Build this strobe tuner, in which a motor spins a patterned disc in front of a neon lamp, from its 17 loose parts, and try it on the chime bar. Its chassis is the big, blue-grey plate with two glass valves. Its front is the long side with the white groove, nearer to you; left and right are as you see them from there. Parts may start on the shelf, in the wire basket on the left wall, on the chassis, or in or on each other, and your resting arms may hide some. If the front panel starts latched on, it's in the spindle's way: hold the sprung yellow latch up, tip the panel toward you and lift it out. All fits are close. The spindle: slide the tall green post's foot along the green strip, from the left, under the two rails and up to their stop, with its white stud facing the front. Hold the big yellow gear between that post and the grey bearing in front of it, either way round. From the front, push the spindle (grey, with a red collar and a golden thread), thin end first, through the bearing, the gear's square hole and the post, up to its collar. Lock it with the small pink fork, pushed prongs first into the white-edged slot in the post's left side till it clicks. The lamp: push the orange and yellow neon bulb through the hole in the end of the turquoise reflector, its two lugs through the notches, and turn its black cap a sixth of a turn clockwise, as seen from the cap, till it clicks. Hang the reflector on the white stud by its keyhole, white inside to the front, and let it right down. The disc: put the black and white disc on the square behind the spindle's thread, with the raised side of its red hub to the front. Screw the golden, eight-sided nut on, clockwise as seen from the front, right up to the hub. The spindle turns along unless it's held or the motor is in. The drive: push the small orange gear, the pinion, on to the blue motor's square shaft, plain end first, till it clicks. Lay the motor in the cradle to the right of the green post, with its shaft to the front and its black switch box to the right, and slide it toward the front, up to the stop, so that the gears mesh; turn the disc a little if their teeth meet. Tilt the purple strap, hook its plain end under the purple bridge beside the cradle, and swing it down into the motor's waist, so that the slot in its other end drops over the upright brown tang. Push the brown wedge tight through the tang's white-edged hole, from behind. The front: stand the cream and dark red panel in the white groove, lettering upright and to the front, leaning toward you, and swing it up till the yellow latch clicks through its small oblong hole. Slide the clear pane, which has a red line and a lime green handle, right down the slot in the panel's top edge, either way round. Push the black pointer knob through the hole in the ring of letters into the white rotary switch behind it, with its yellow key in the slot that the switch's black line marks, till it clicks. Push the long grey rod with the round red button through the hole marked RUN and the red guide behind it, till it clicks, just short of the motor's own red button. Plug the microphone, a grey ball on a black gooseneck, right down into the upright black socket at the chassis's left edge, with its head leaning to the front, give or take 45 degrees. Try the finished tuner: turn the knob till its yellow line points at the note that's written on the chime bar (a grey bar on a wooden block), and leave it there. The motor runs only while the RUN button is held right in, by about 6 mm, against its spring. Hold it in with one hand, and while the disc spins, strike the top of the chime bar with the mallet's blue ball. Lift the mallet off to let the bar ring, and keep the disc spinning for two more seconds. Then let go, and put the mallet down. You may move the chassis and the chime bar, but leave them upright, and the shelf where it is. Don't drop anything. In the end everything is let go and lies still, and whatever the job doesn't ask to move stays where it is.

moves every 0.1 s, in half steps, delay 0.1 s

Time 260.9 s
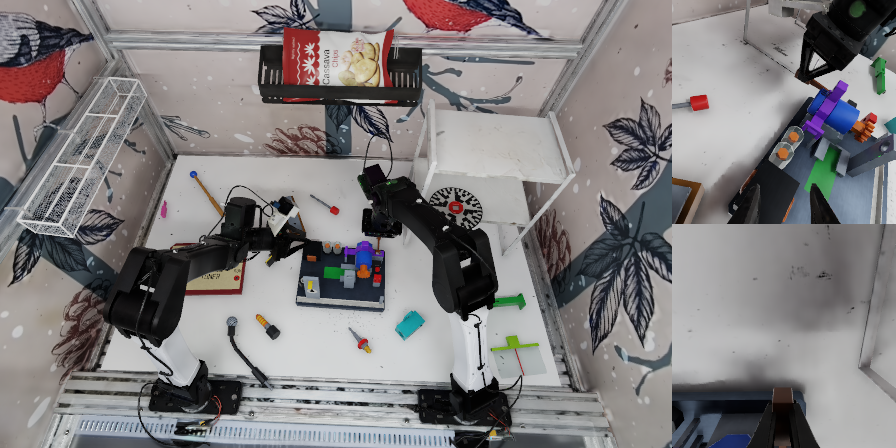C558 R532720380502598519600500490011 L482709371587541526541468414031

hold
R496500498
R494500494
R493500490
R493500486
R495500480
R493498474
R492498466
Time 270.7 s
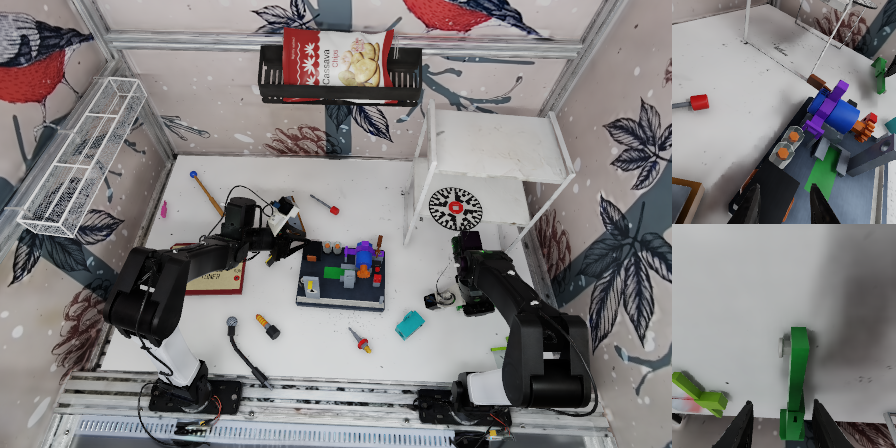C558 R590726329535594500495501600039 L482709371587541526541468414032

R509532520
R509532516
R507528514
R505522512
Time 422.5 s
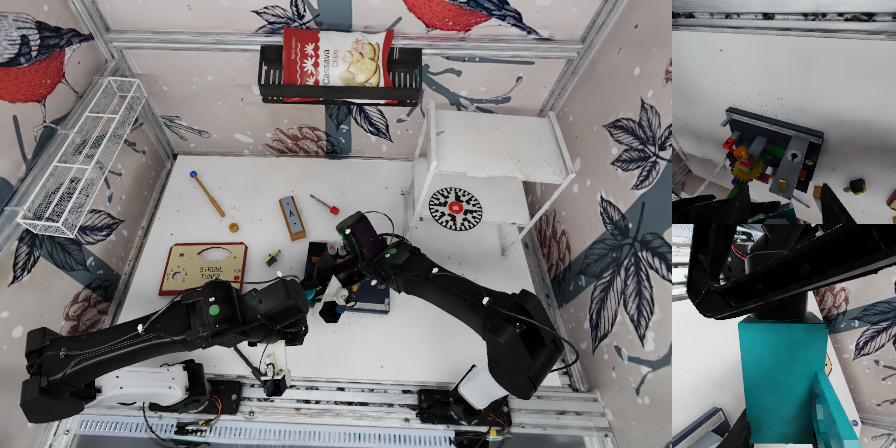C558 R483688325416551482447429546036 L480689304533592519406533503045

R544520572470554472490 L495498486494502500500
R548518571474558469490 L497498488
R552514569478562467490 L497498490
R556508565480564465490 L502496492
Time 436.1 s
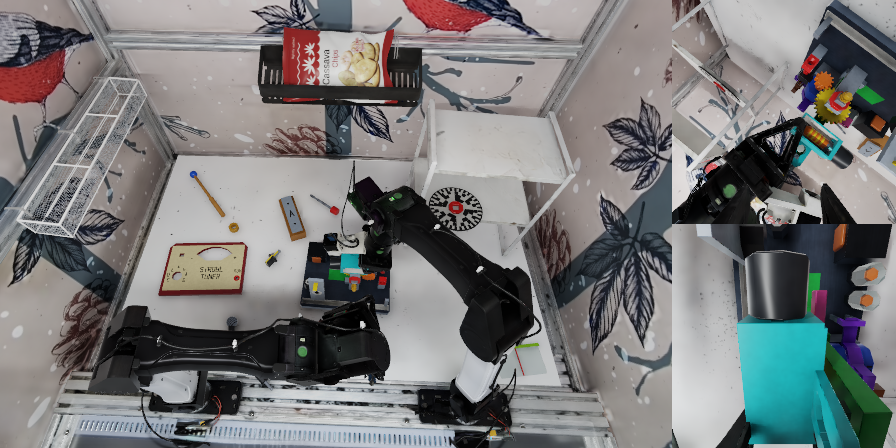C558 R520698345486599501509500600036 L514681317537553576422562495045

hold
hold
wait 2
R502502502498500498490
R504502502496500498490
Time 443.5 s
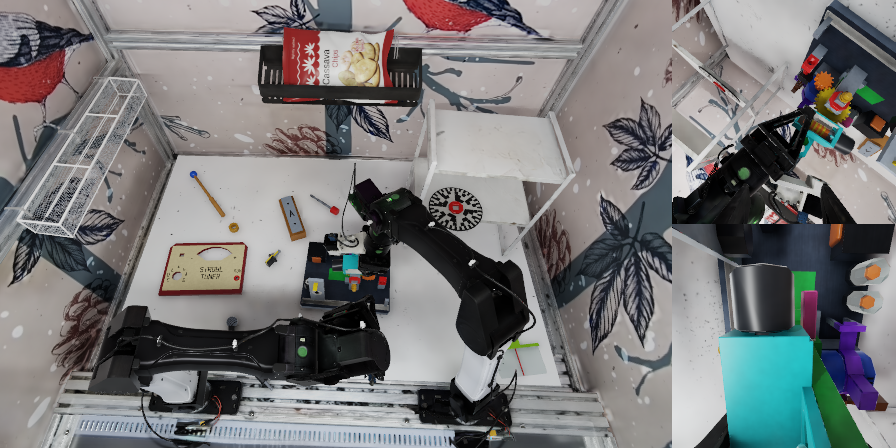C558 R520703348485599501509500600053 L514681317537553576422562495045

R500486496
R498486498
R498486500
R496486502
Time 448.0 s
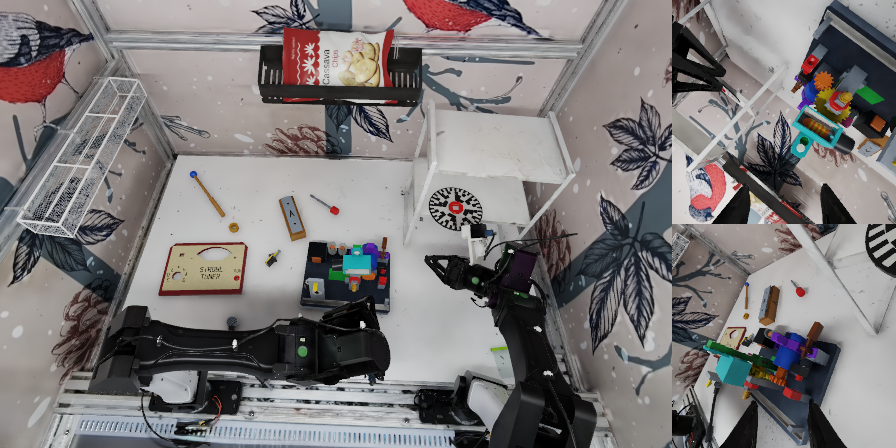C558 R557693347430533564562573530033 L514681317537553576422562495045

R531484522506534540500
R533484522506534540500
R535482522508536540500
R539482524508538538500
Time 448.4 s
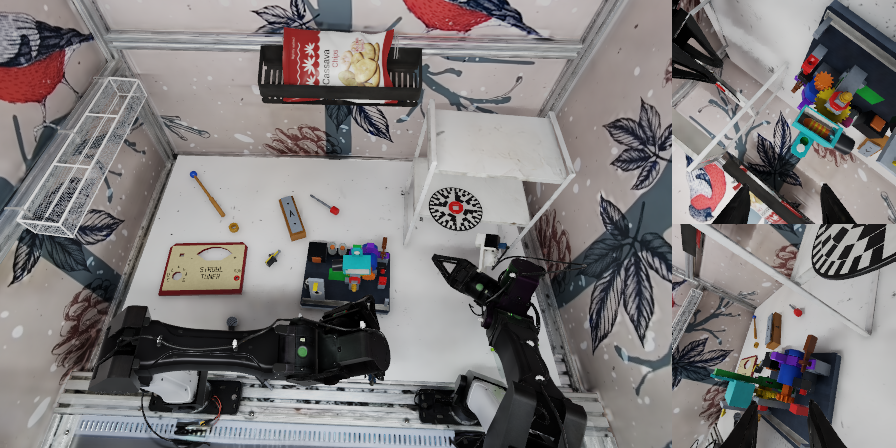C558 R561694348436523573551584519033 L514681317537553576422562495045

R543484526506542536500
R548484527506544536500
R548484527506546536500
R548484527506546538500
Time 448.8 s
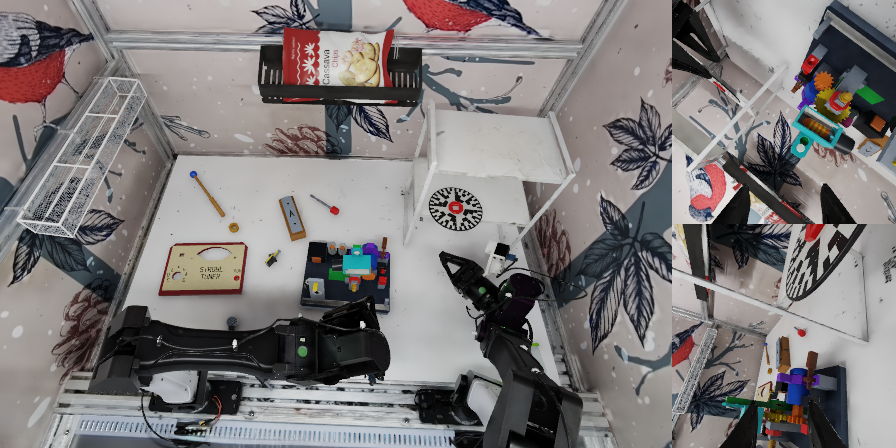C558 R566695350448513584535593508033 L514681317537553576422562495045

R549482525508548538500
R549480525508548538500
R545478524510546536500
R543476524510542532500
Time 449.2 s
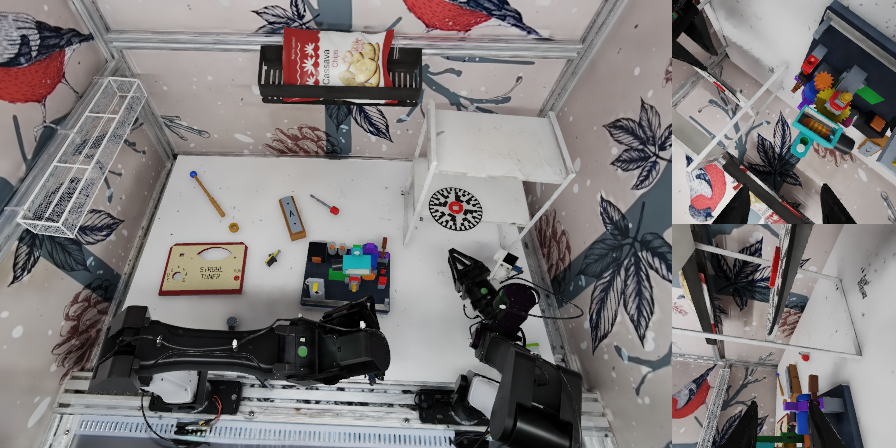C558 R572696354464508593518598499033 L514681317537553576422562495045

R537476518511536525500
R531476516511530519500
R525480515511526515500
R521484517509522514500
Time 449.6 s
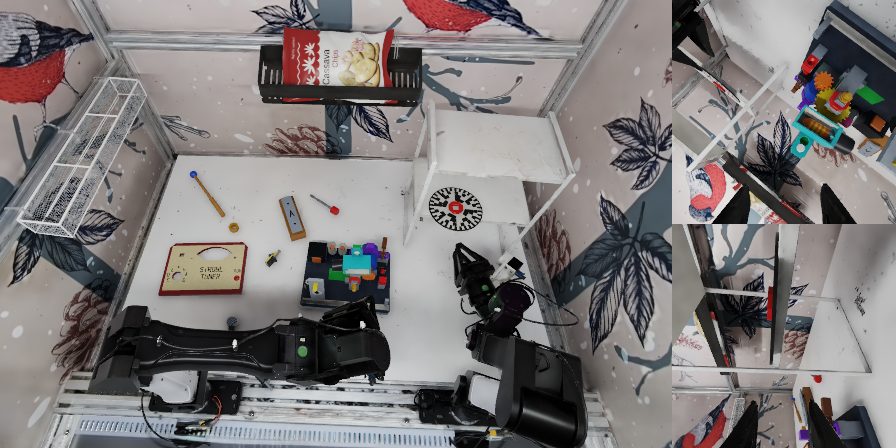C558 R575696356475505597507600497033 L514681317537553576422562495045

R519484517509522514500
R519482519511520511500
R517476515512518507500
R517474511512514503500
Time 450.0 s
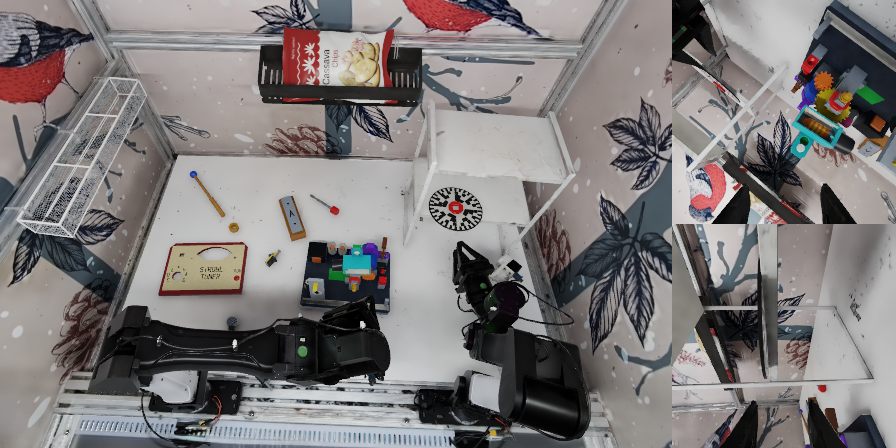C558 R577698358481507598500600493033 L514681317537553576422562495045

R513468509514510501500
R508468508516508499500
R506468506514508499500
R506470506514506499500
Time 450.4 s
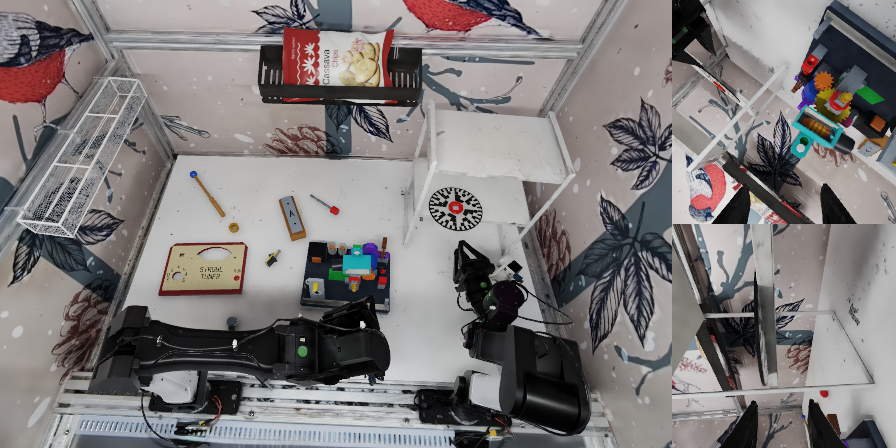C558 R577697359484506598499600494033 L514681317537553576422562495045

R506474504512506499500
R504476504512504497500
R502482502510502497500
R500490502
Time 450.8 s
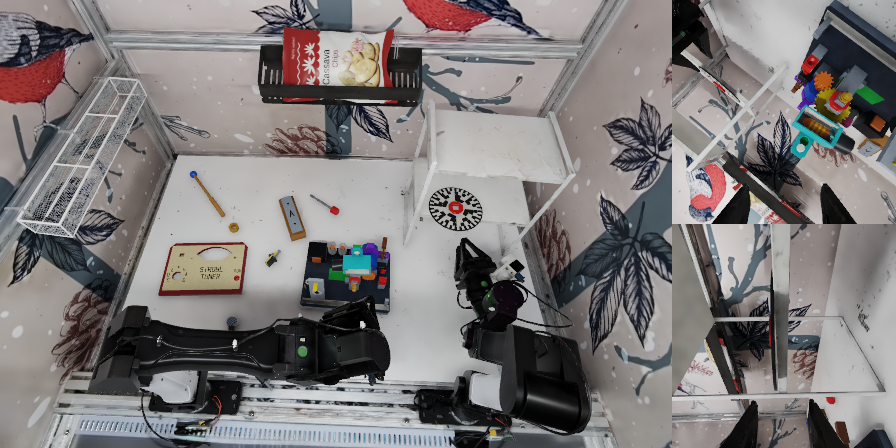C558 R578694359486501599499600499033 L514681317537553576422562495045

R500494500
hold
hold
hold
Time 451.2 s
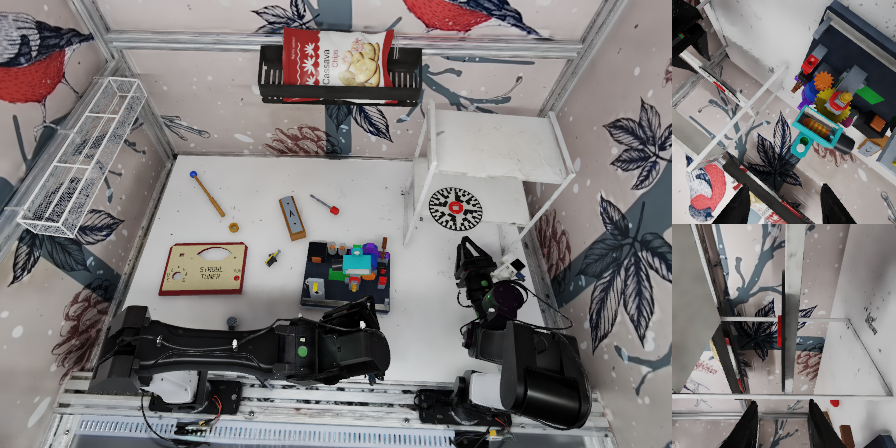C558 R578693359486499599500600501033 L514681317537553576422562495045

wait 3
R497502524500492500500
R497500550500486500500
R492498567500488500500
R485494561502490500500
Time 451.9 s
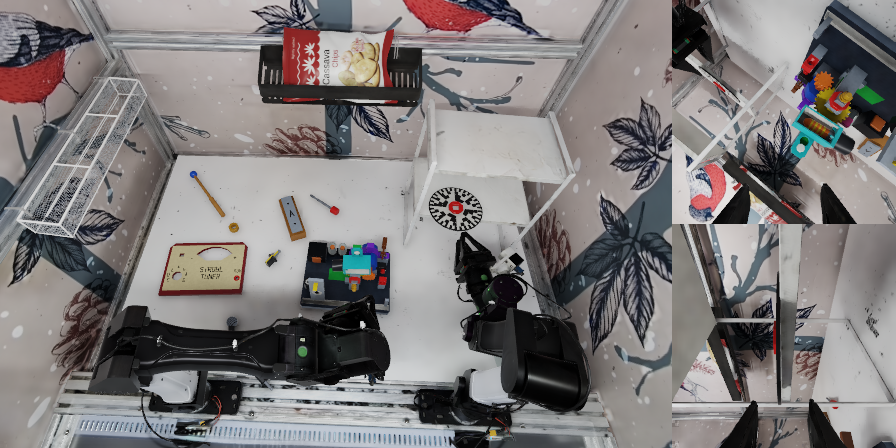C558 R579694366483500599499600500033 L514681317537553576422562495045

R482494545502494500500
R486502531
R491504521
R497506514
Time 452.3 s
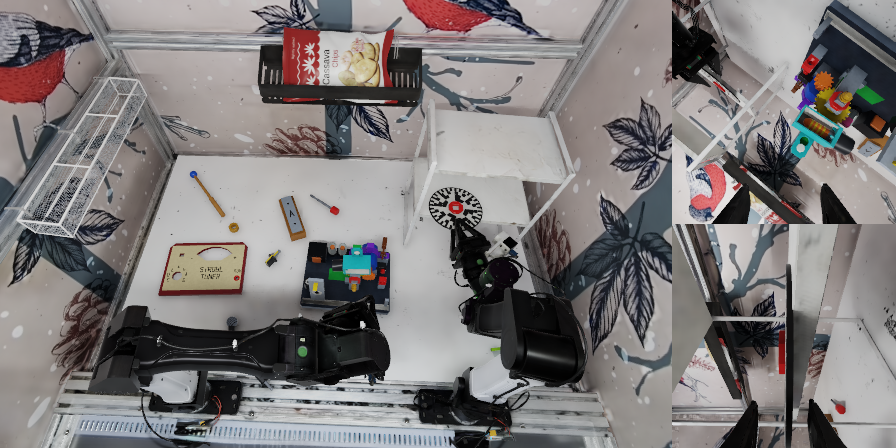C558 R576693372479499598500600501033 L514681317537553576422562495045

R499504510
R500504506500502500481
R500504504500502500481
R500506502498500500490
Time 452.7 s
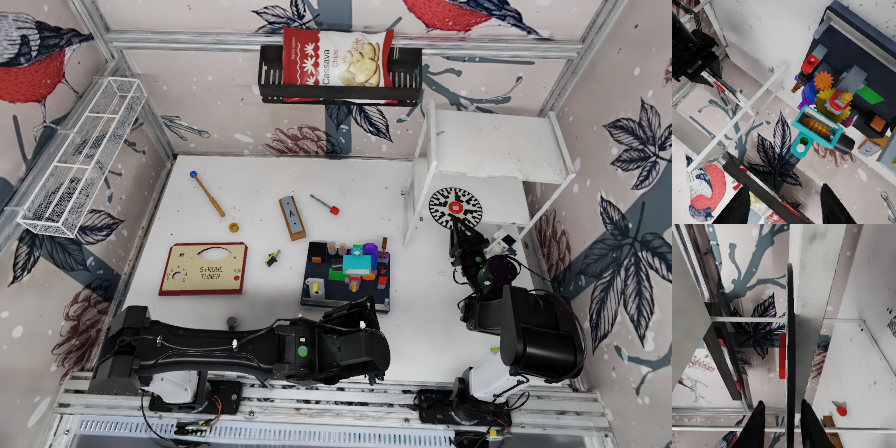C558 R576693373480499598500600501015 L514681317537553576422562495045

R500504502
hold
R500504502
R500504500
R500506500
R500506500498500500485
R500506500498500500485
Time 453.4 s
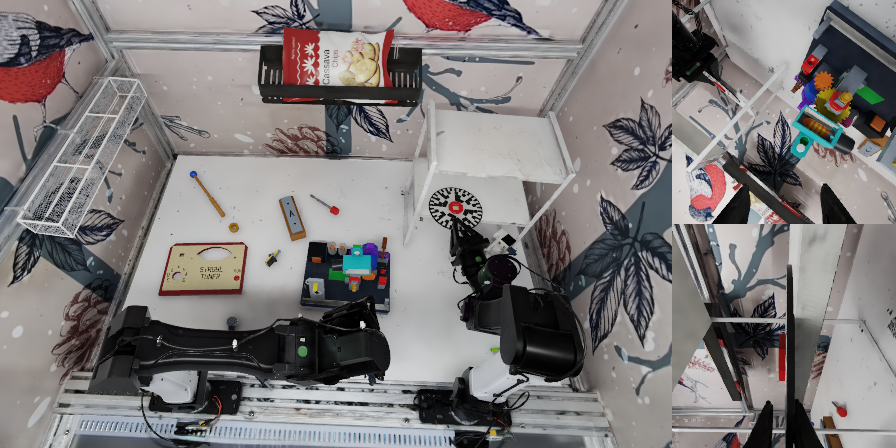C558 R576693374480499598500600501003 L514681317537553576422562495045

R500504500
hold
hold
R500476500
R500454500
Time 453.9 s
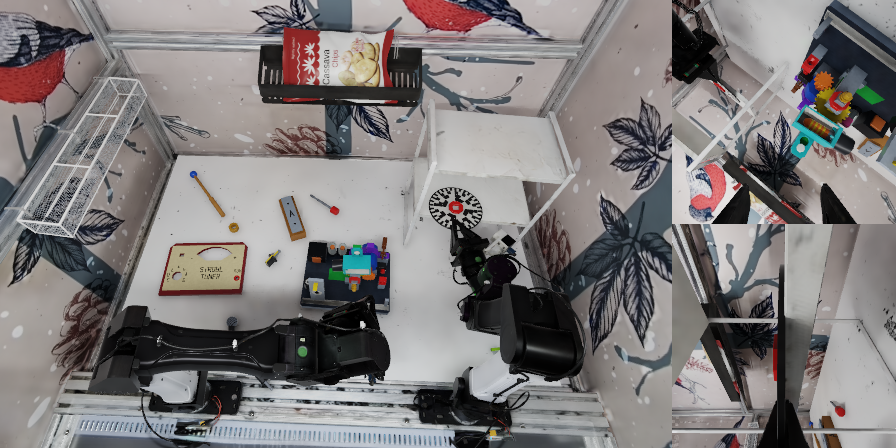C558 R576693374480500598499600500003 L514681317537553576422562495045

R500456498
R500466498
R500492500
hold
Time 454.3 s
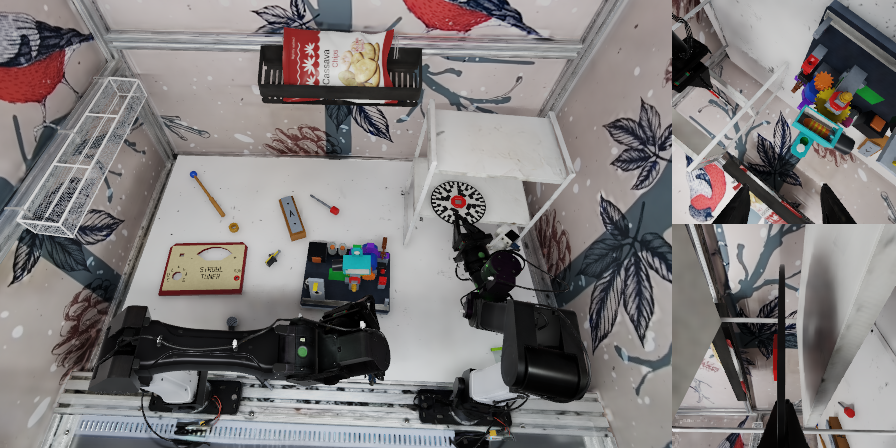C558 R576689374480500598500600500003 L514681317537553576422562495045

R500494500
R500490500
R500486498
R500486500
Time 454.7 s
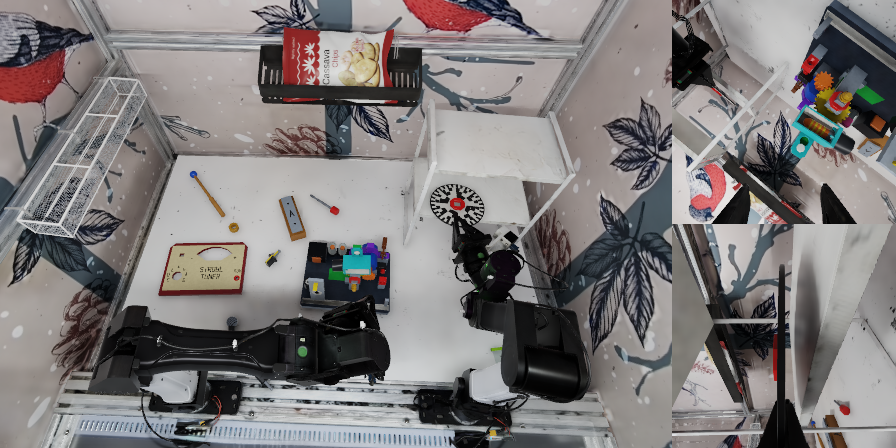C558 R576690374480501598499600498003 L514681317537553576422562495045

R500488500
R500490500
R500494500
R500494500
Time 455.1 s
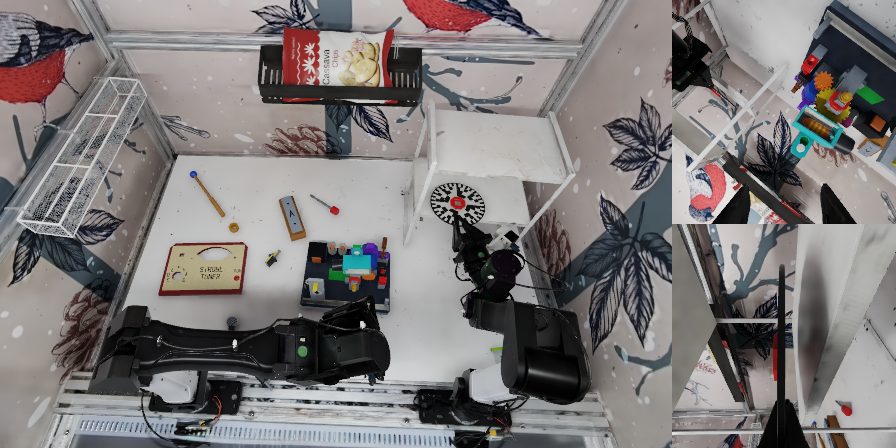C558 R576689374480500598499600499003 L514681317537553576422562495045

R500496500
R500496500
R498472468508492492498
R496448434511482485498
R483448413515472477498
R469480408510466471498
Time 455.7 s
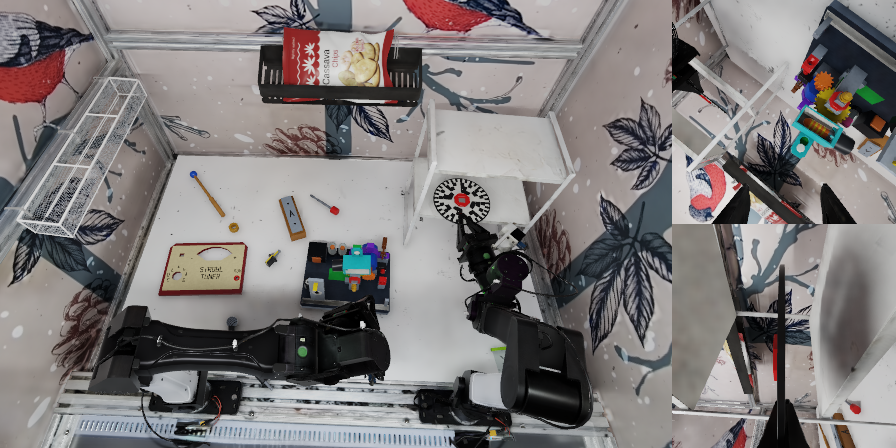C558 R577676366476490597506599512003 L514681317537553576422562495045

R452524421500460470498
R446546427496458470498
R446542433500460470498
R446538433506460470498
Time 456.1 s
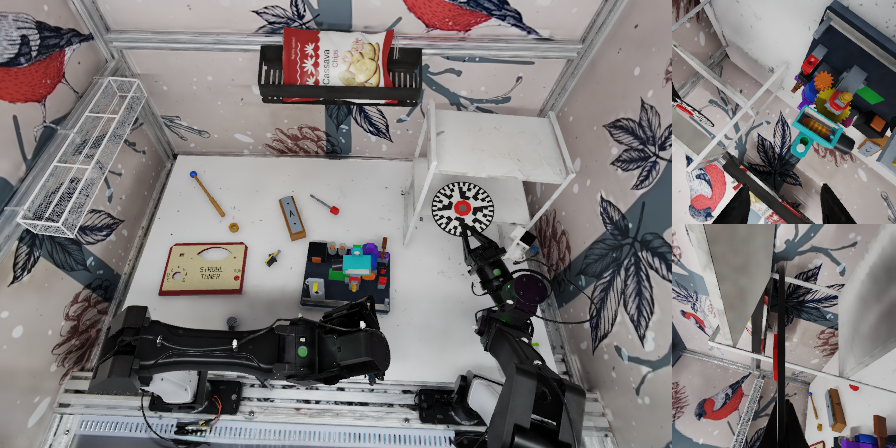C558 R571673355458488590520595522003 L514681317537553576422562495045

R446538437508460469498
R449536439512462467498
R449534441516462467498
R449534443520464467498
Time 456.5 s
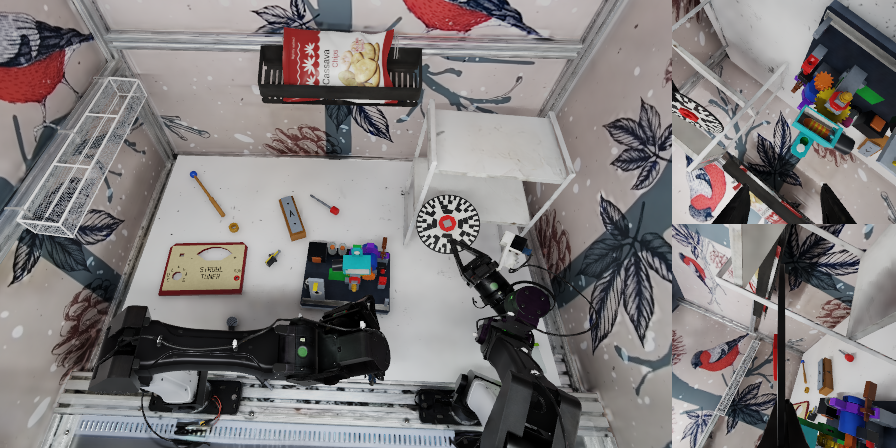C558 R563675346440489579530589535003 L514681317537553576422562495045

R449538447520464467498
R449542449518466469498
R451544453518466469498
R451548455518468469498
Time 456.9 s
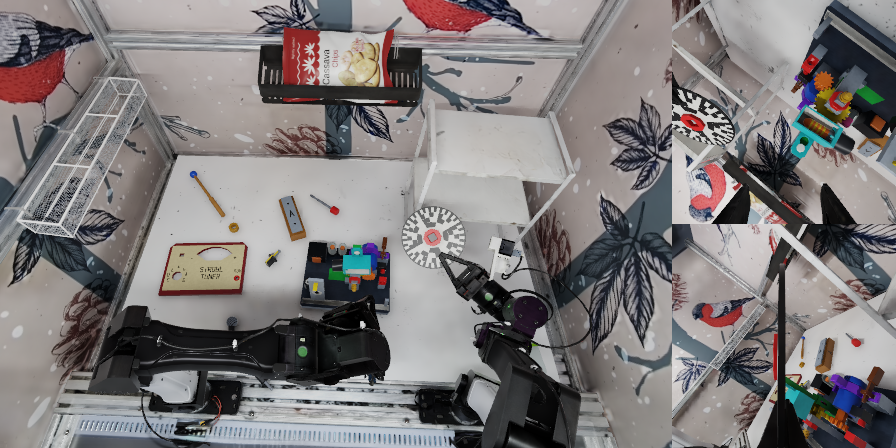C558 R556677339426490567538576553003 L514681317537553576422562495045

R450552461518466469498
R450556463518468471498
R452562467516468471498
R454564468515468473498
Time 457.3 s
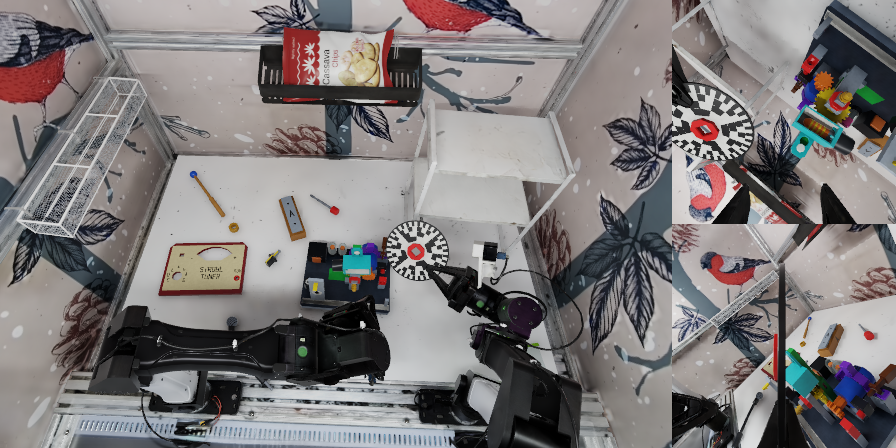C558 R549680335416494554540560569003 L514681317537553576422562495045

R454568470513470473498
R457568476513470473498
R457570480511470473498
R457578482507472474498
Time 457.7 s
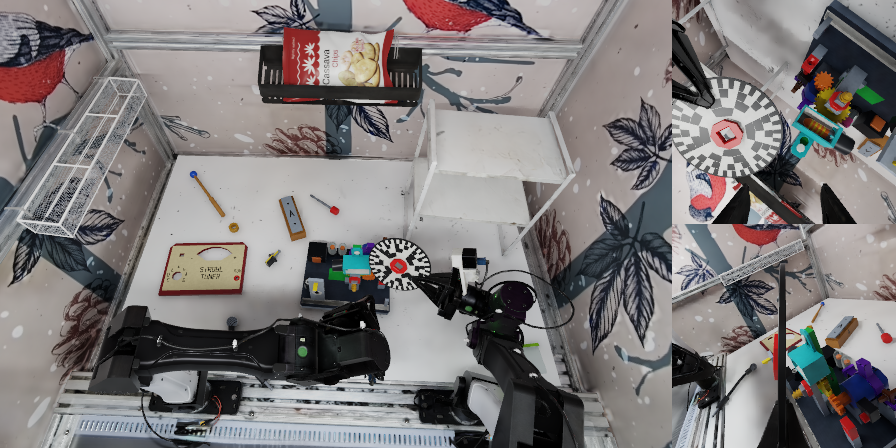C558 R541684331408501538536535587003 L514681317537553576422562495045

R457590480503472474498
R457596478503474474498
R457598480502476472498
R455596478504476472498
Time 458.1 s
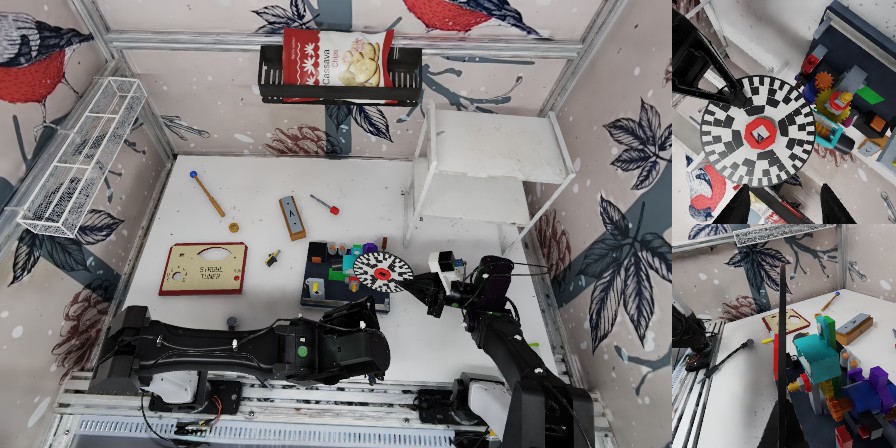C558 R535691331404510527528520594003 L514681317537553576422562495045

R457590486509476473498
R464584492507480478498
R472578496503484480498
R478564493499488484498
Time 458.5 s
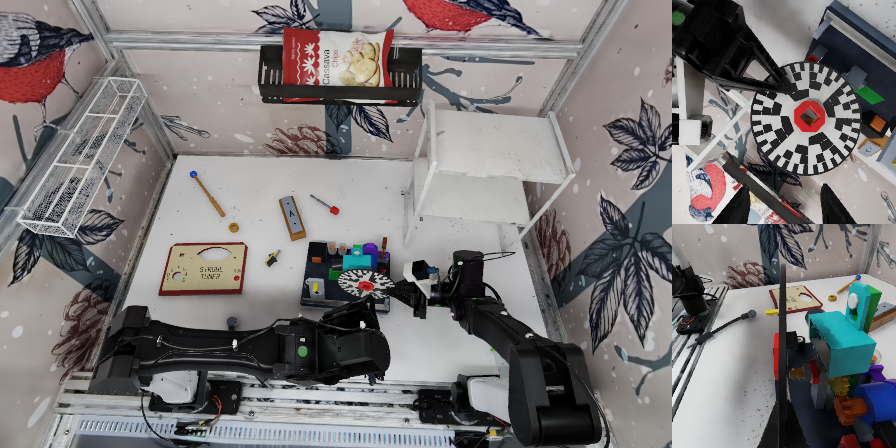C558 R527703331404522516518505598003 L514681317537553576422562495045

R482550495497490488498
R486544495495492490498
R488542493492492492498
R489540491490492495498
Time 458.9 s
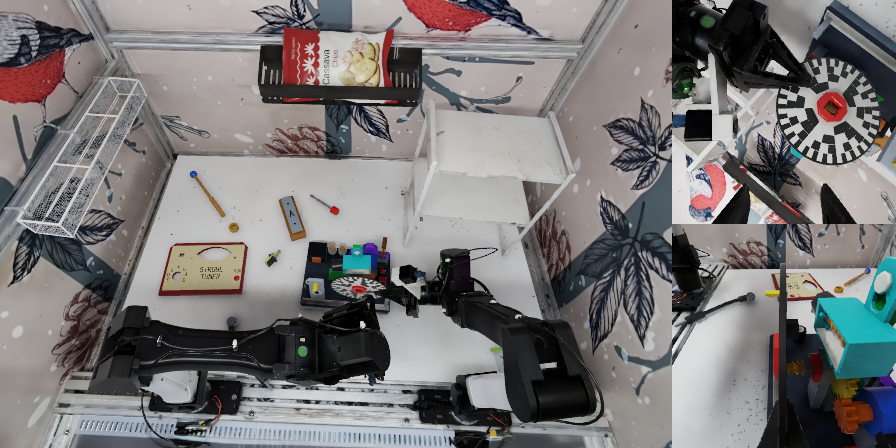C558 R524708333405527514514497599003 L514681317537553576422562495045

R489538489488494495498
R489536489488494495498
R491536488488494495498
R493532488486494495498
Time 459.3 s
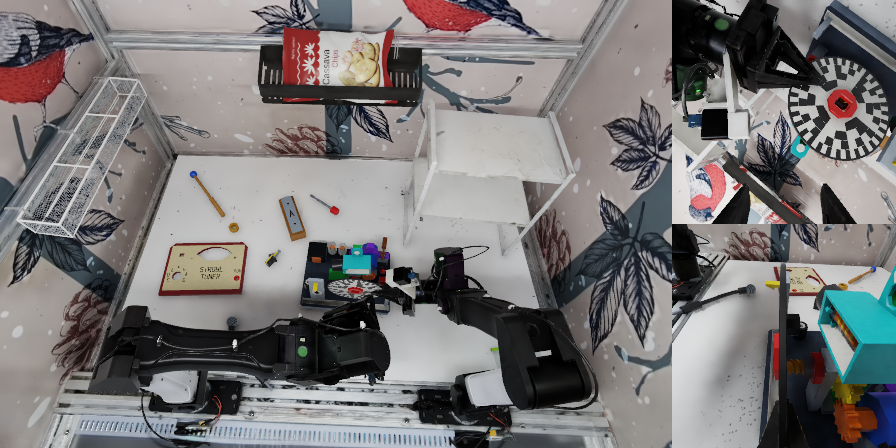C558 R522710334405529512511493599003 L514681317537553576422562495045

R497530486484496497498
R499526486484498497498
R501524486482500499498
R501524486480500499498
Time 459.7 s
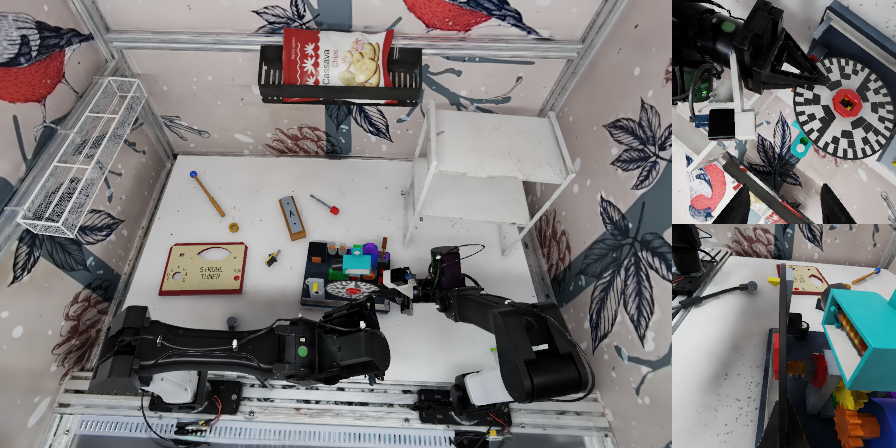C558 R522711334405530511509491599003 L514681317537553576422562495045

R503524486480500499498
R503524486480500499498
R503520486482500499498
R501512486486500499498
